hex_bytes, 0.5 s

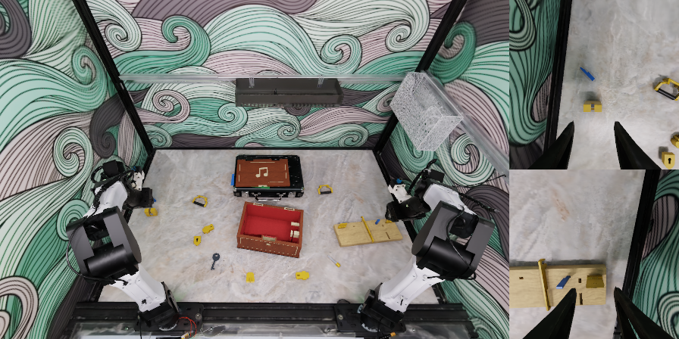R 516 795 457, -1 96 26, 100 -2 10, 53. L -416 763 500, -5 91 42, 99 0 11, 54. Camera 871, 0 76 65, 100 0 0

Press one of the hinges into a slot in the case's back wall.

7FF8088017F37FA7FC7048048007FC8008008006F4
